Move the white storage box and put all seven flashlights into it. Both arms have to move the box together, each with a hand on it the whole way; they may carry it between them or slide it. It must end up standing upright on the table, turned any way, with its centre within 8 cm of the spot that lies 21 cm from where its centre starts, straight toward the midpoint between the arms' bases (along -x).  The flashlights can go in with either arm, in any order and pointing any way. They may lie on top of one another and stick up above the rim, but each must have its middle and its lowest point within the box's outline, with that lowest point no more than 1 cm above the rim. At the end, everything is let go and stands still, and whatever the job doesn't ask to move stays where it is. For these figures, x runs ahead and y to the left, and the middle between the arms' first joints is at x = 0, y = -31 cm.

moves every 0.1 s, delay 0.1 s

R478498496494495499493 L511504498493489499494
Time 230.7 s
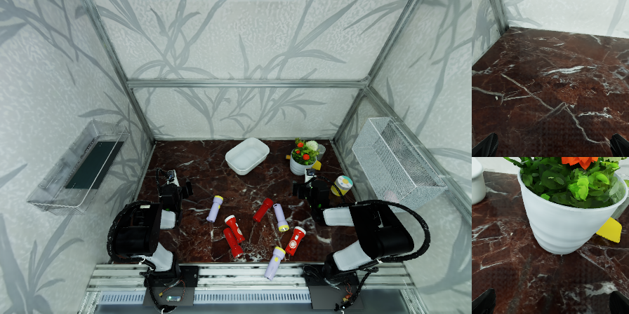C551 R584703377502544590599490503093 L429702376482537591598497521093

R457495493487489498493 L523509496486479498494
R433485500486482499488 L543505501484476498488
R423475509488479500491 L547500503485473499491
R426479523488476501487 L547500501484472500487
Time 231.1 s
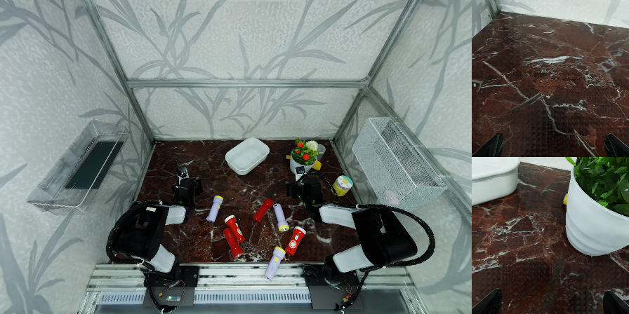C551 R569700377491552585598488518081 L444702379476546586596496528081

R430486533487474500491 L546505498482473501491
R449499549485474499488 L544505495482473503487
R464504559486474499492 L544501494482474504491
R482510564486474499487 L544498494482475505488
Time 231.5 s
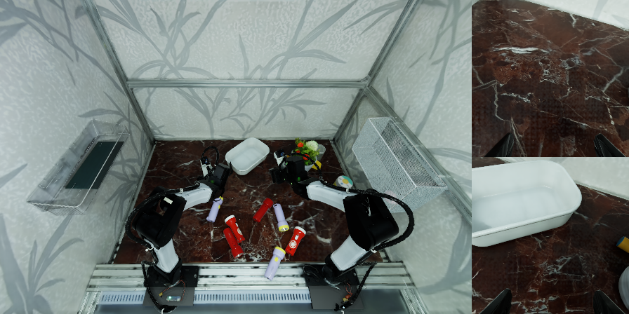C551 R548693393471559575591492541065 L469699385466558574589496545065

R494513565486475500491 L544496493482476506492
R497513561487476500489 L539497492483479506489
R495512556488477501493 L536498491483482506493
R492504546493482501493 L527497498489486504493
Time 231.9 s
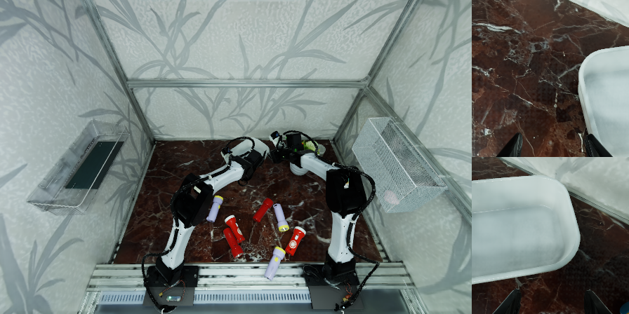C551 R547695420458566563582497558050 L492695392458567560580497560051

R492497539498487501500 L523496506495490501500
R493498517498491501500 L506500499495494503500
R495500504498494501500 L494504492494496506500
R496504494496496501500 L487507487493497508500
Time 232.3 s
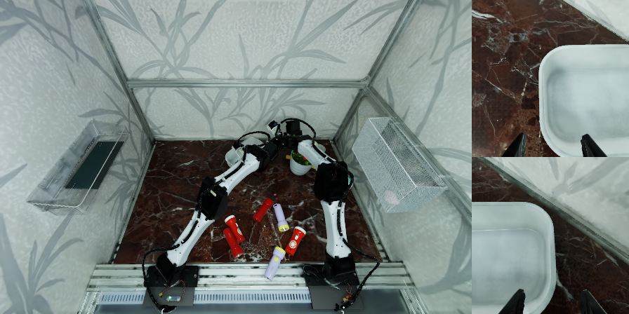C551 R546694434451565558575498566046 L504692397457570557575493566046

R497504495497497501500 L490507490495498507500
R497502498498497501500 L492507493496499505500
R497501499 L493507495497499505500
R498500500 L494506496497499504500
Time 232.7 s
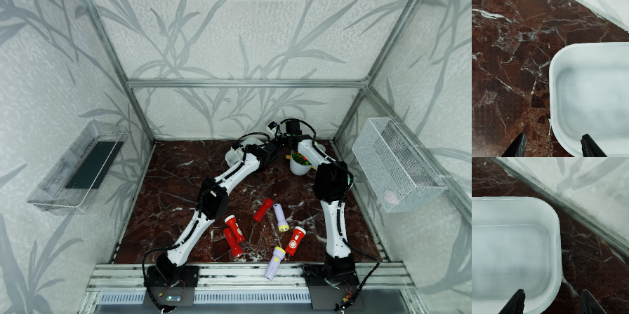C551 R546695433450567555574500567046 L503692395454571554574497567046

L495506497498499504500
L497503499
L499498501
L500494502
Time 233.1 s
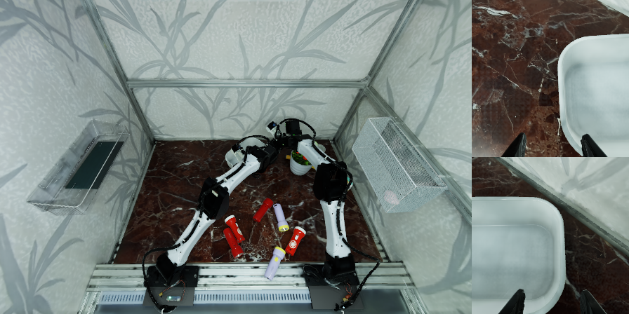C551 R545695433449567554573501569046 L501696393451571551574502568046

L500494502
L500496502
L500497501
L500497501
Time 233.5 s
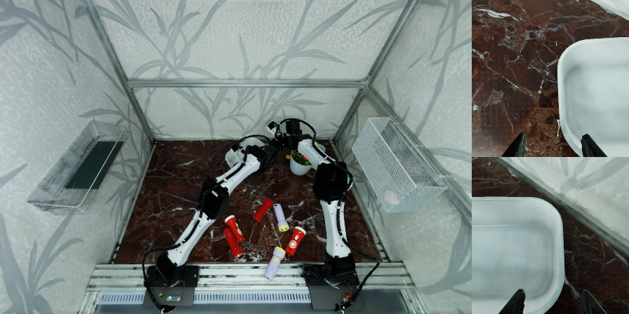C551 R545695433449567554573501569046 L501695394451570552574502568046

hold
hold
R500508513499516498500 L493502520504501500500
R501517525497532497500 L486505539507501501500
R498527527495537496500 L478519547507500503500
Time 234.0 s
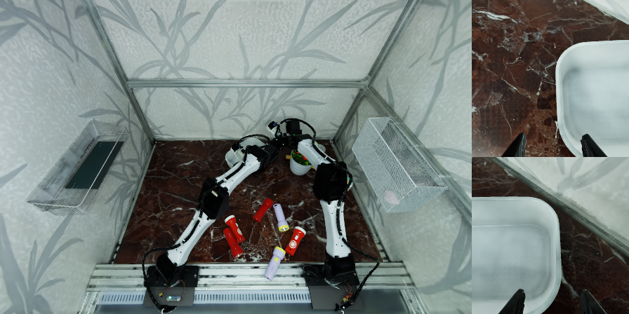C551 R547696435453568556577500564046 L501694395451569553574500567046

R490534521494535496500 L471532548506499505500
R488530515497522498495 L476542535502500505495
R493523513501512500495 L485546522500501504495
R502517509501507500500 L495536511499502501500
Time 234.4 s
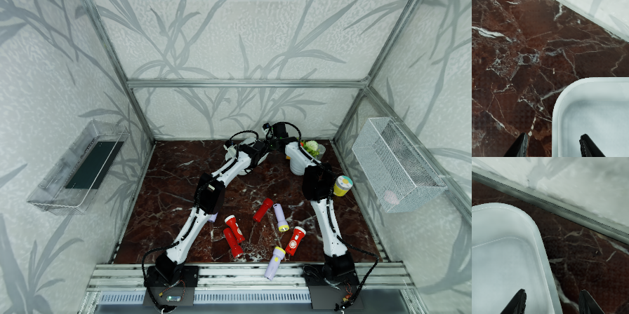C551 R541707440470572562590500544042 L491702407447565555571500570043

R507511508501505500500 L499526505499502500500
R506504507502504500500 L502516503
R505499506502504500500 L503510502
R505500505502504500500 L503506502
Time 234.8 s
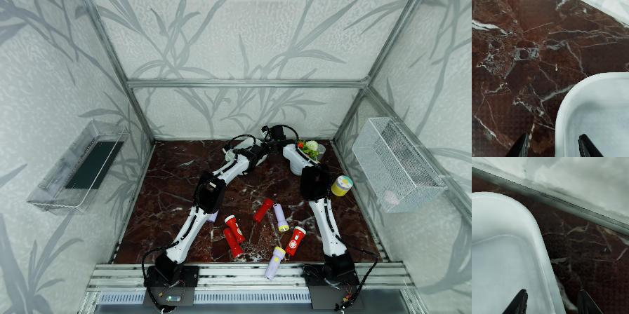C551 R541711441471573562591500542041 L490709409446565554571501570042

R504500505502503500500 L502506501
R504500504502503500500 L501506500
R504500504501503500500 L501506500
R503501503501503500500 L501506499
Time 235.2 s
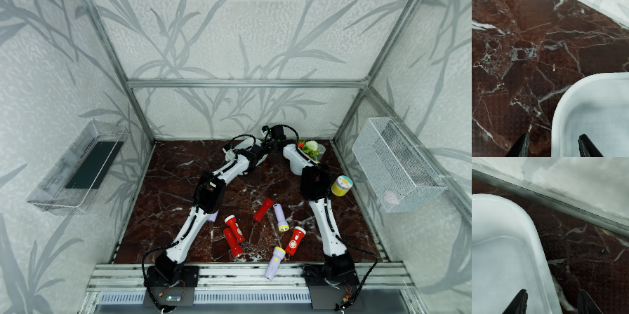C551 R541711442471572563591500542041 L490709409447564555572500570042

R502501502 L502503500
L502502500
hold
hold
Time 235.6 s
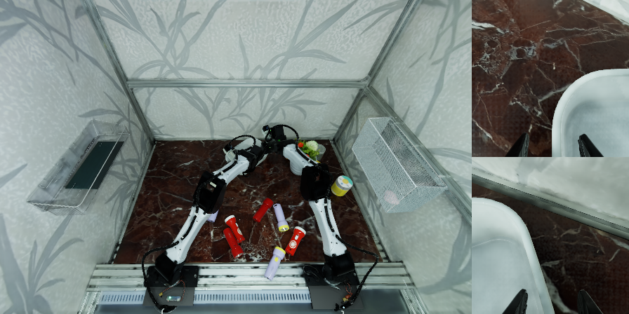C551 R542711442473572564592499540041 L490710409447564555573501569042

hold
R500501499500500500460 L501501500499500499460
R500501499500500500460 L501500500500500500460
R500502499499500499482 L500500499499500500482
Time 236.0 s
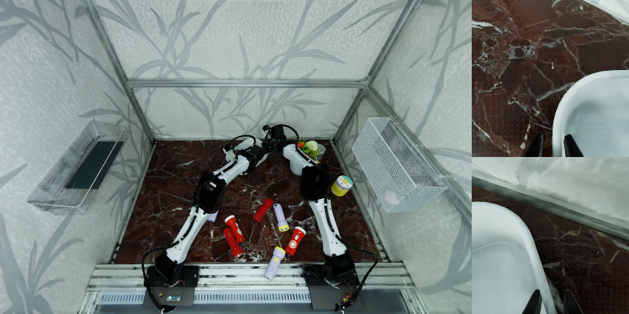C551 R542710442472571564592500540018 L491710409448565556573500569013

R502502499500500498484 L498501497498500501493
R502501499500500498484 L498502497498500501493
R502502500500500498484 L498502497498500501493
R502489495502504498490 L502492495499503500493
R503477490503507499490 L506482492500506499493
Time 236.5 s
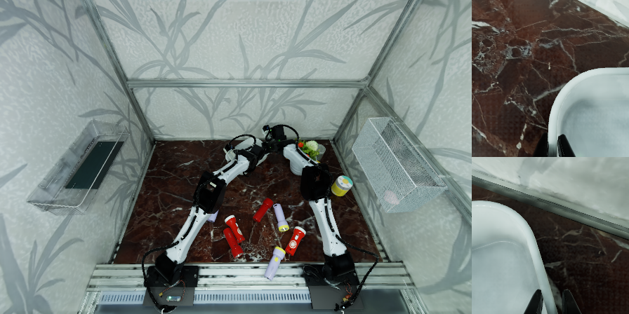C551 R542711442471571564592501540016 L491710410448565556573499569008

R510465474505514500490 L506471486502512498493
R512453461507520501490 L505460483504517497493
R514455440508525502490 L502462472505522498493
R515458431510528502490 L502466467508524498493
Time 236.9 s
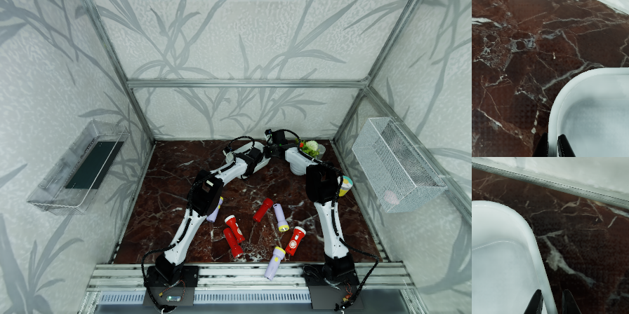C551 R544710430478574563595502530016 L491708402455568558579501561008

R514467427512528501490 L502475464510523498493
R513474429512526500490 L502482466510522498493
R511483443512522500490 L502491474510518499493
R508491454511517499490 L501499478508515499493
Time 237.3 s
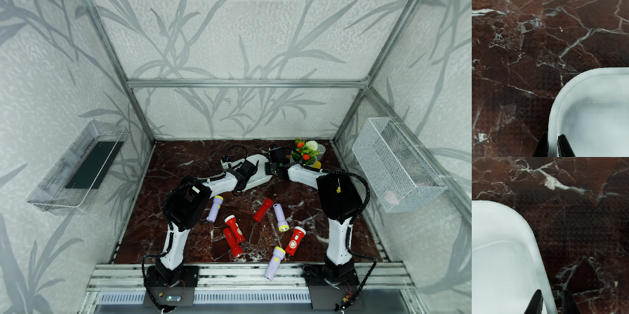C551 R547709400493575565600501509016 L488708385469569566591500542008

R506494473510511499490 L499501486508508501493
R504499481507506498490 L496505487506503502493
R504500489504503498518 L496504491503501502527
R504502491501502497518 L496506491500500503527
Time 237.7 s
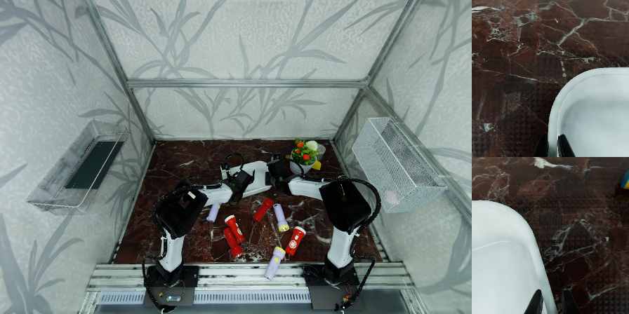C551 R547710391499571570600501501017 L488710380475565572594498535011

R504503492500502497516 L496506493499500502520
R501502493 L498505495
R505486482493500496500 L494483490497501503500
R510470471487500494500 L490461484494501506500
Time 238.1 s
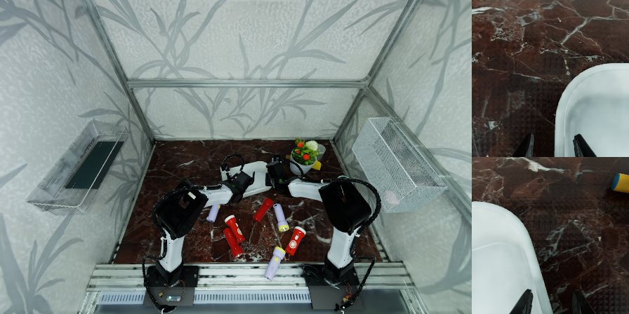C551 R549710390503569572600498498033 L487710379473564572594500535034

R513464443480517500505 L489458468482515503500
R512459423477535508505 L491458458472528497500
R500472410475544511515 L489471448469535494513
R490490404471545511513 L485489442467537494513
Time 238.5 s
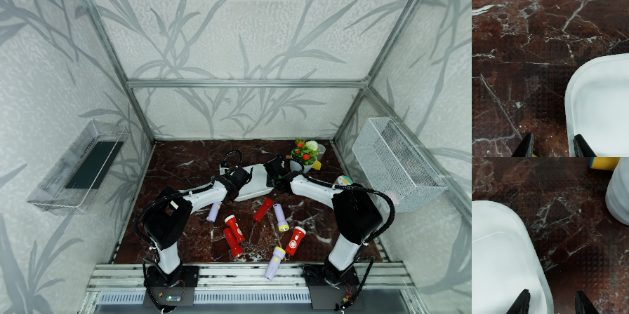C551 R549701377511579560599498484040 L484700370481576562598508520037

R478505410470542510518 L486511440467537495520
R469513419470540509512 L488520443469536495514
R472518440476530507510 L491519459478527495512
R480517457483520505500 L493515474487518495506
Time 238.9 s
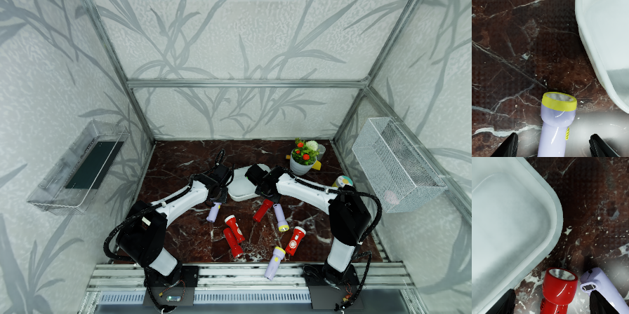C551 R537700356518592536588501452062 L477702354499594535599506486060

R494508472489513503500 L500506489495511495500
R499500483493508502500 L503499498500506495500
R501496488495505502500 L505494503504504495500
R501495490495503501500 L505493505504502495500
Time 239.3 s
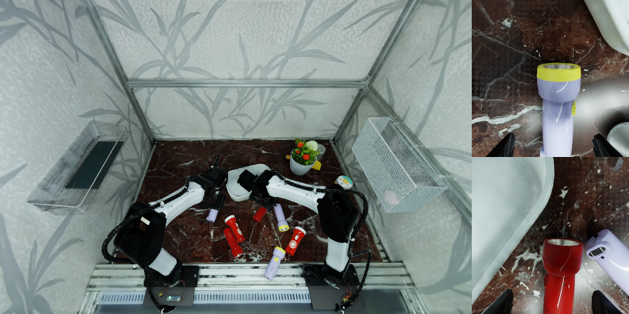C551 R533705350519595527581500442064 L475706348503597523597503475065

R501496490495503501500 L504493506505501495500
R502495490495502500500 L503493506505500495500
R502496491496502500500 L503494506505500496500
R502498493497501500500 L504495506504500497500
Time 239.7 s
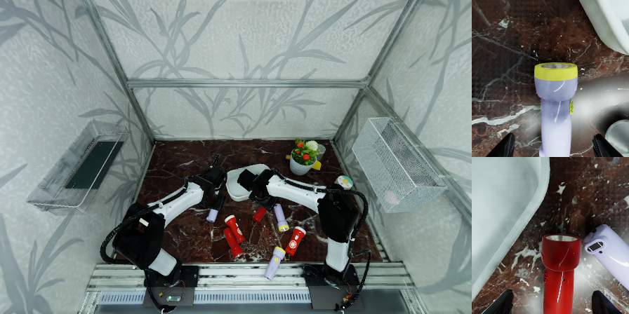C551 R533704349519595524580500440064 L475706348505597524596501474065

R501498496 L503497505503500498500
R500498498 L502499503
R500498500
R499498501
